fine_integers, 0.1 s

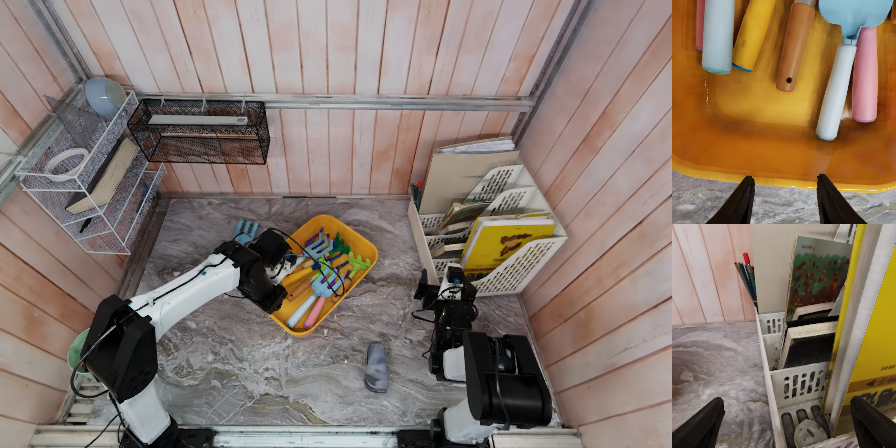R 368 -344 126, 98 -15 -15, -15 -99 1, 89. L 308 100 101, 12 -8 -99, -58 -82 -1, 44. Camera -82 -72 933, 61 1 -79, 1 -100 0
36768,-34404,12640,23037,-1608,19778,8880,30770,9964,10136,29531,-9371,2096,4443

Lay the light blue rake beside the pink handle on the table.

36769,-34403,12648,23034,-1610,19781,8880,28305,7419,11320,28868,-10668,2399,4492
